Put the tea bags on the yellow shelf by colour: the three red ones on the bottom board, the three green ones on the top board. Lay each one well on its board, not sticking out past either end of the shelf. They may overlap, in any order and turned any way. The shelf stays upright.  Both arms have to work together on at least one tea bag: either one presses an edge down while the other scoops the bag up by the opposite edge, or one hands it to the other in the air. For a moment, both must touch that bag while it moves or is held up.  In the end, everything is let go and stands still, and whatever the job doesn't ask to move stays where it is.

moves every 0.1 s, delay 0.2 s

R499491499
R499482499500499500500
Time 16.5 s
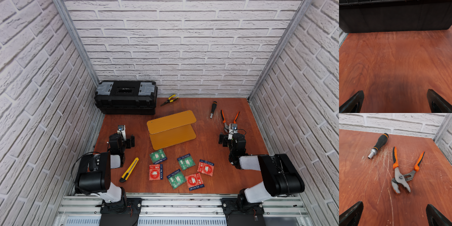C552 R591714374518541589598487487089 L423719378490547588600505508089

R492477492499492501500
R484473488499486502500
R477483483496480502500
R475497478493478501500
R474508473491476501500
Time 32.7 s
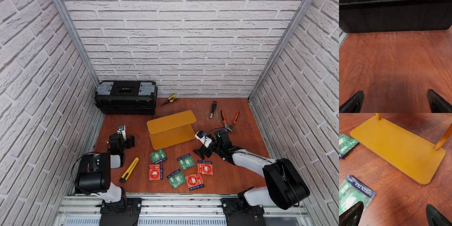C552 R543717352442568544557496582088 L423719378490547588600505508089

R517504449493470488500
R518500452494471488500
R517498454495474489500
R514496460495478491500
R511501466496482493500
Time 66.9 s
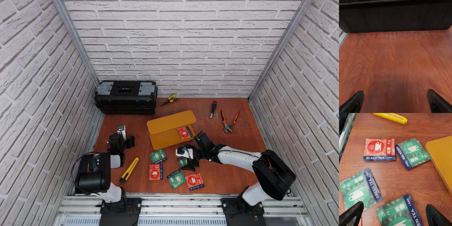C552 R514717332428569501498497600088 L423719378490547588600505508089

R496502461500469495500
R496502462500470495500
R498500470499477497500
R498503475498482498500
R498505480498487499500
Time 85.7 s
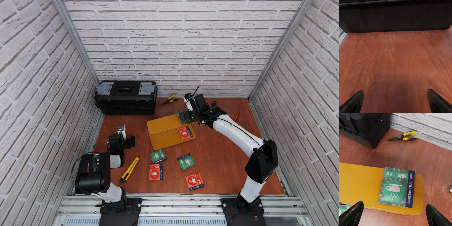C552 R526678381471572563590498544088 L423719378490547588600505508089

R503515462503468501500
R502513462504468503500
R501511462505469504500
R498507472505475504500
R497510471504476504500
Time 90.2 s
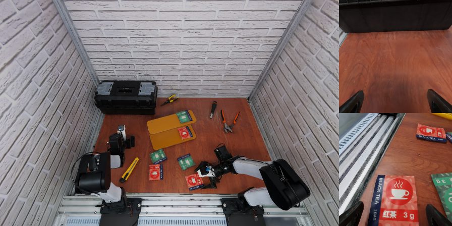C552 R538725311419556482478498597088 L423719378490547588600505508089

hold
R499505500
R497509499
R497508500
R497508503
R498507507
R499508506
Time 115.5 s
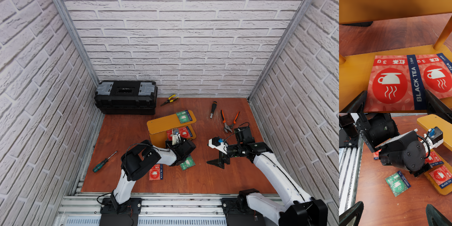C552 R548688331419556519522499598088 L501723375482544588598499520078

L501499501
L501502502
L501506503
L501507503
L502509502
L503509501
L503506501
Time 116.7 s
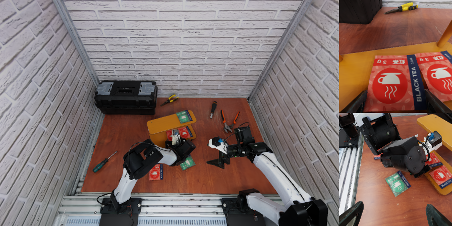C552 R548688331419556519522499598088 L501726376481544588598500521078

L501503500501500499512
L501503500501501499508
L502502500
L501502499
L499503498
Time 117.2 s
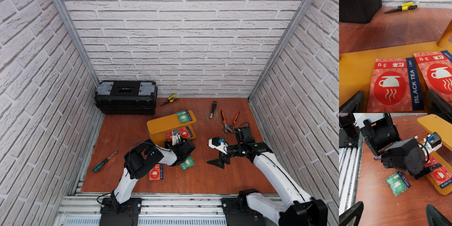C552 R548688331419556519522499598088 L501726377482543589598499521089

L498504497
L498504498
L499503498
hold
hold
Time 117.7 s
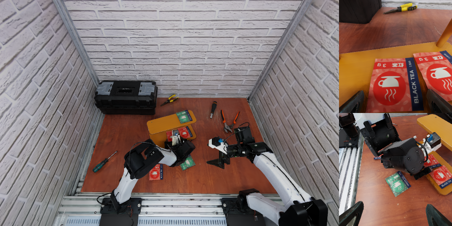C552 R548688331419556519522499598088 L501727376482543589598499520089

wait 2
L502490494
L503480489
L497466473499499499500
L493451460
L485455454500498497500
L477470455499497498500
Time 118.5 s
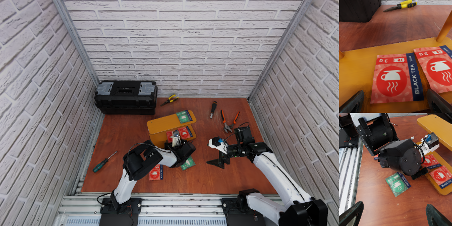C552 R548688331419556519522499598088 L501722370483545588598501518089

L470489457497496500500
L474497468497495501500
L477497468498496500500
L478495466498497498500
L475496459498498498500
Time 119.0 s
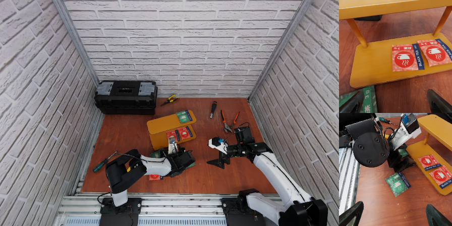C552 R548688331419556519522499598088 L495717355483548586598500519089

L480494468499497497500
L479496470499498497500
L476498468499498498500
L472499461499500498500
L479497470
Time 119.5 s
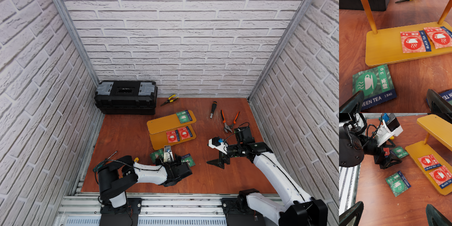C552 R548688331419556519522499598088 L489719341485551585598500517089

L476496471499499498500
L475497471499499499500
L473497468499500499500
L475497472499500499500
L477502480499499500500
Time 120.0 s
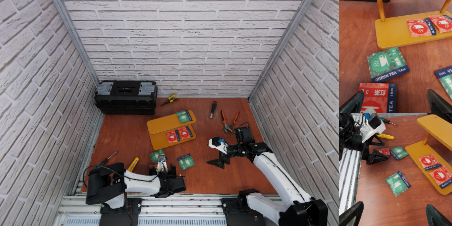C552 R548688331419556519522499598088 L483720328491553584599497513089

L479506487
L482509490499499500500
L486508492
L490506493
L494504494
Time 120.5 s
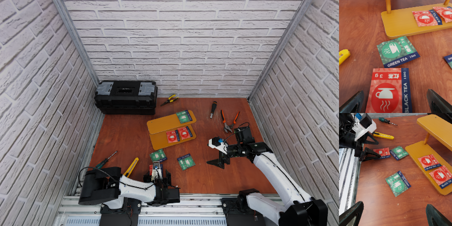C552 R548688331419556519522499598088 L477723322491554584599499511089

L495505496
L495507498
L495509500
L496506500
L497503499
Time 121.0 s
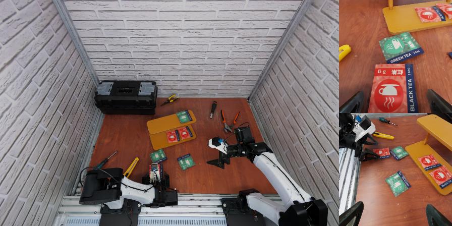C552 R548688331419556519522499598088 L476726321492554584599497511089

L497500499
L496500499
L496500499
L495500499
L495500499
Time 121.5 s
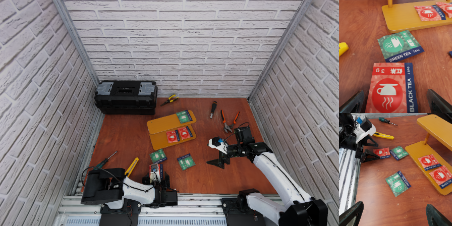C552 R548688331419556519522499598088 L477726321493554584599495511089

L496500499
L497500499
L498499500
hold
hold
hold
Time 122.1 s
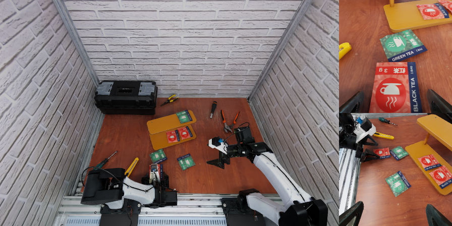C552 R548688331419556519522499598088 L475727321491554584599498512089

hold
L500503500500501499500
L499508499500503499500
L499511499
L501512499
L506509500
L505510500
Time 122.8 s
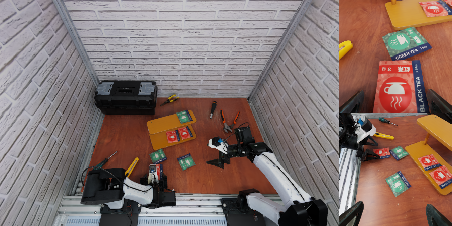C552 R548688331419556519522499598088 L474729321492554584599497511089

L503511500
L502510500
L502509500
L502508500
L501507500
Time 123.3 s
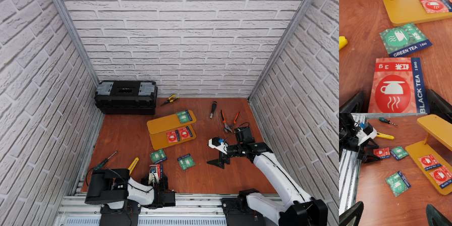C552 R548688331419556519522499598089 L474731321493554584599496511089

L501507499
L501506499
L501506499
L501506498
L500507498
L501506498
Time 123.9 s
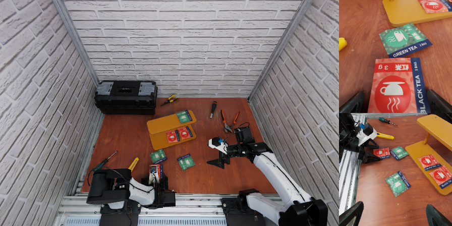C552 R548688331419556519522499598089 L474731321493553584599498510089

L500506498
L500506497497500500500
L500506497497500500500
L500506497497500500500
L500505497497500500500
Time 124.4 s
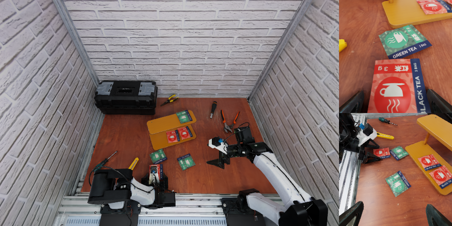C552 R548688331419556519522499598089 L474731322493552585600498509089

L500505497497500500500
L500505497497500500500
L500505497497500500484
L500505497497500500484
L500505497496500500491
L500505497496500500495
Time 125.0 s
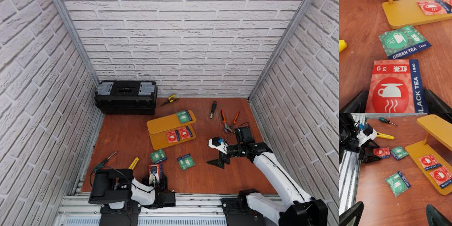C552 R548688331419556519522499598089 L475731322493551586600498509078

L500505497496500500495
L500505497496500500495
L500505497496500500505
L500505497496500499500
L500505497496500499500
L500505497496500500500
L500505497496500500500
L500505497496500500500
L500505497496500500500
L500505497496500500500
L500505497496500500500
L500505497496500500500
L500505497496500500500
L500505497496500500500
L500505497496500499500
L500498497496500499500
L500491497496500500500
L500482497496500500500
L501474498
L501471500
L499468503503500501500
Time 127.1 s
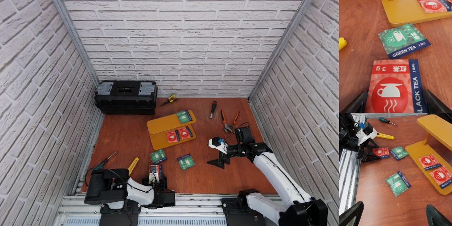C552 R548688331419556519522499598089 L475730320495557582599496509078

L497474505506500502500
L497478506507500503500
L498482506507500502500
L501482507507500501500
L502482507507500500500
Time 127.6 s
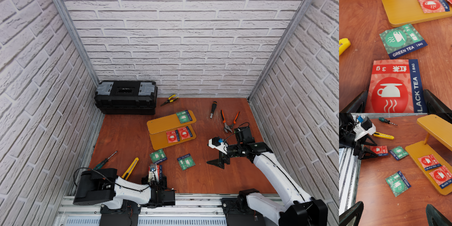C552 R548688331419556519522499598089 L474727319494560580600498509078

L503482507507500500500
L503483507507500499500
L501487507507500500500
L499491506506500501500
L499494504505500501500
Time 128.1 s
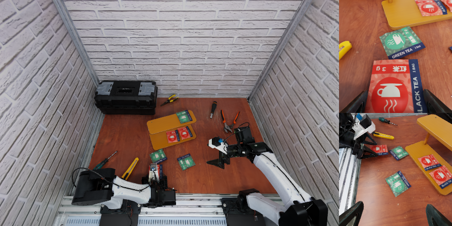C552 R548688331419556519522499598089 L475724320494558581600497509078

L500496502503500500500
L501498501
hold
hold
hold
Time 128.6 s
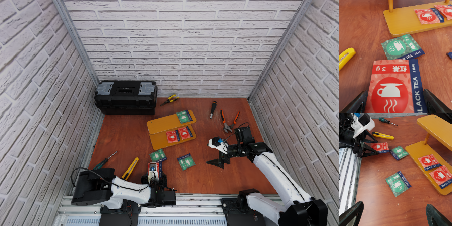C552 R548688331419556519522499598089 L475722321494554584600497509078

hold
L503499507501498500500
L505496515502496500500
L509494528505494500500
L512492538507493502500
L514492540508494503500
L517491542508495502500
L516491544508495502500
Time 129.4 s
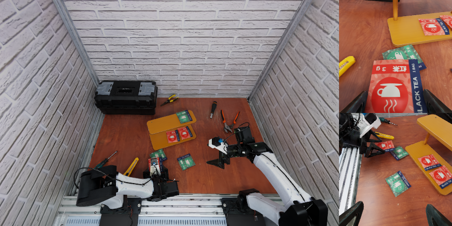C552 R548688331419556519522499598089 L476720331484550585598497520078

L515492546508494502500
L512494533506497502500
L512494533506498502500
L510494536506497502500
L509494545507495503500
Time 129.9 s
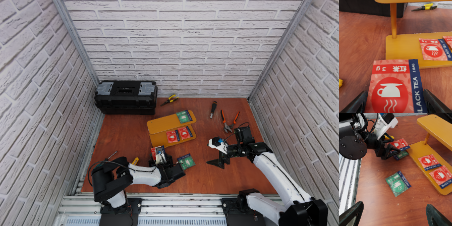C552 R548688331419556519522499598089 L479717345476543587596498528078

L508495534505497502500
L507496533505497501500
L506498532505498501500
L505500534505497501500
L505501531504497501500
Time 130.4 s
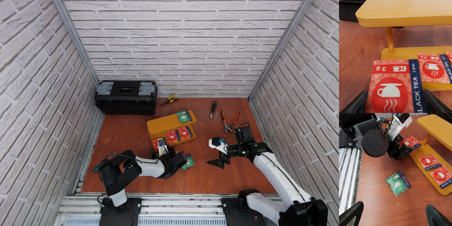C552 R548688331419556519522499598089 L480715359469537587594499534078

L506499521503499500500
L505502517
L501506513
L500509513501500500500
L500510512
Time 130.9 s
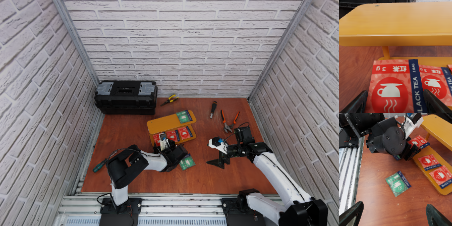C552 R548688331419556519522499598089 L481716366465534587593499537078

L501509511
L502508510
L502508510
L502510509
L502509508
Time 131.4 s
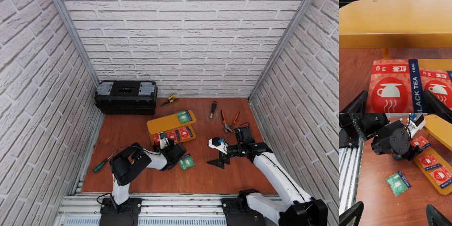C552 R548688331419556519522499598089 L480718369464533587592499539077

L503508506
L504507504
L504507503
L503507503
L503507503
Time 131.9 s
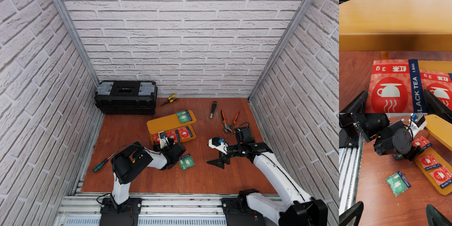C552 R548688331419556519522499598089 L479718370463532587592499539077

L503507502
L502505501
L501503500
L499502499
L498502499
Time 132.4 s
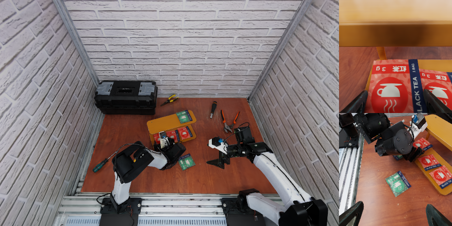C552 R548688331419556519522499598089 L481720371466534588593498537077

L498501499
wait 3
L499503501
L498506502
L498506502
L499508502
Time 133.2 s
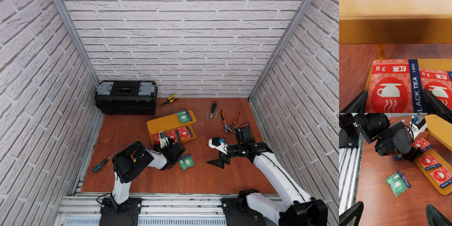C552 R548688331419556519522499598089 L480721371466534588593498537077

L501507501
L501507501
L501506501
L501504501
L501502501
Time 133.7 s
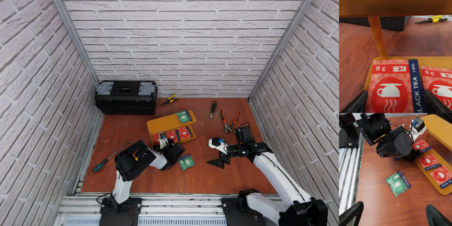C552 R548688331419556519522499598089 L479724371465534587593499537077

L501501500501500500514
L501501500501500500513
L500501500501500500508
hold
hold
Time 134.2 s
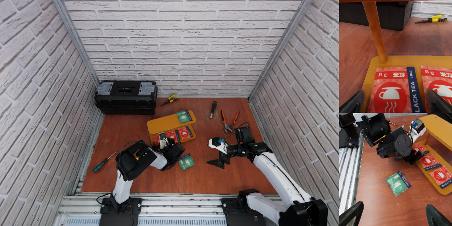C552 R548688331419556519522499598089 L480724372466534588593498537089

hold
hold
L501493497
L502487493
L504474486499502500500
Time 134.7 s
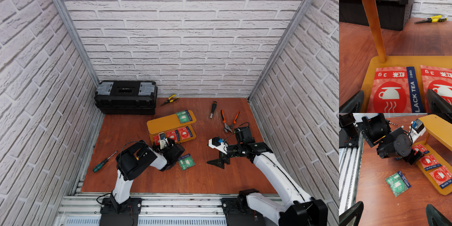C552 R548688331419556519522499598089 L480724372466533588593498537089

L507459480499504499500
L506457480497511497500
L502468482494516497500
L498487485490522500500
L500497489488525501500
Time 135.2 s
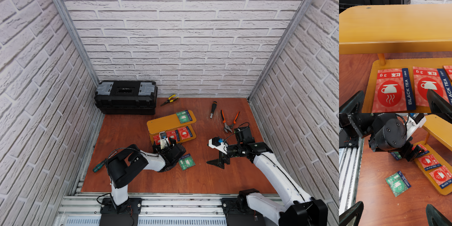C552 R548688331419556519522499598089 L482713366474535590596496529089

L503497491488527500500
L507494492490529498500
L509492490491530497500
L510493488491531498500
L510494486491532499500
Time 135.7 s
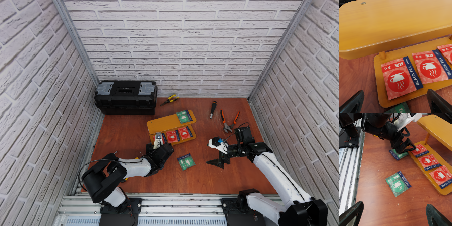C552 R548688331419556519522499598089 L478714362497549587600502502089

L509495484491532500500
L506499480490532501500
L506501478490533502500
L505502476490533503500
L505503475491534503500
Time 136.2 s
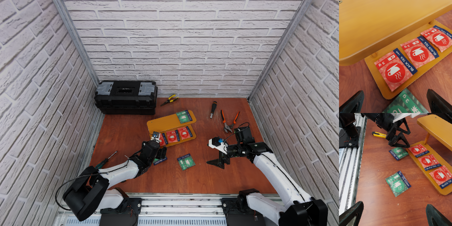C552 R548688331419556519522499598089 L477714359523559578596501471089

L505503474491534503500
L505503474492534503500
L505502474493535503500
L506498477494535502500
L507496481496534501500
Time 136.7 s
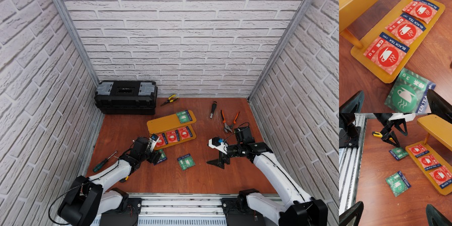C552 R548688331419556519522499598089 L475719352540571558581502442089

L508498482497534501500
L509505484497529500500
L510506487498522499500
L511504492500517497500
L511499496501512496500
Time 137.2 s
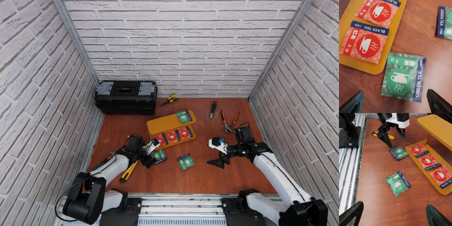C552 R548688331419556519522499598089 L474725346551578537559500419089

L510498499502510496500
L509495501502507495500
L509495502502505495500
L510496503502504495500
L510498503502503495500
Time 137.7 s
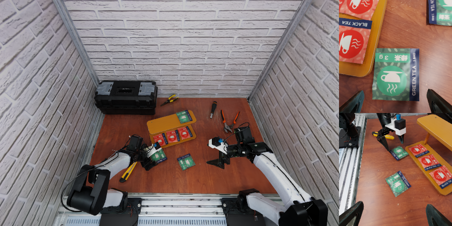C552 R548688331419556519522499598089 L475728345553579532551500414089

L510497502502503494500
L509495500502503494500
L509493499501503495500
L509492499501503495500
L509492499501503495500
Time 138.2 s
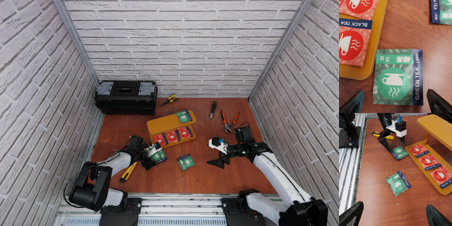C552 R548688331419556519522499598089 L476730346553578532551501414089

L508492499501503495500
L507493499501502496500
L505494500501502497500
L504495500
L502496501
